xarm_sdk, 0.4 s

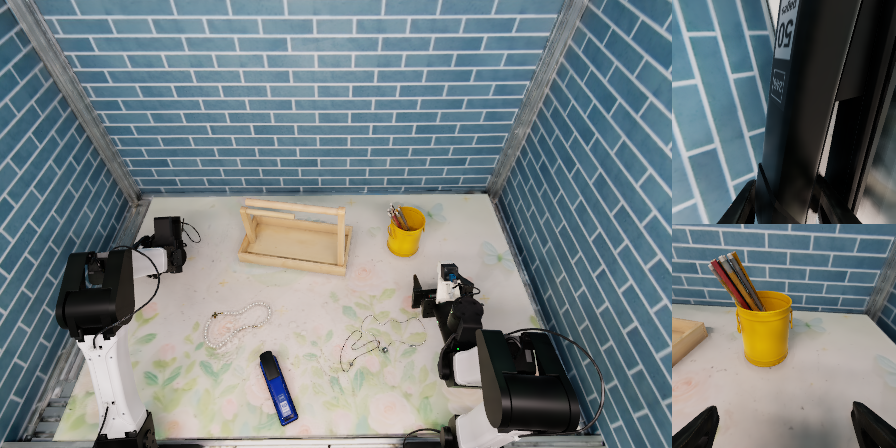R 362 -309 109, 98 5 -19, 6 -100 6, 93. L 476 476 45, 32 83 -46, -23 -40 -89, 40. Camera -123 -66 884, 65 -1 -76, -1 -100 0
right.set_servo_cartesian([362.1, -308.7, 109.0, 162.5, -78.5, 20.7])
right.set_gripper_position(850)
left.set_servo_cartesian([475.7, 476.3, 44.6, -117.3, 3.6, -22.9])
left.set_gripper_position(367)

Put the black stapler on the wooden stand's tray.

right.set_servo_cartesian([362.1, -308.7, 109.1, 162.4, -78.5, 20.7])
left.set_servo_cartesian([479.5, 477.2, 67.5, -115.4, 0.8, -22.3])
left.set_gripper_position(0)
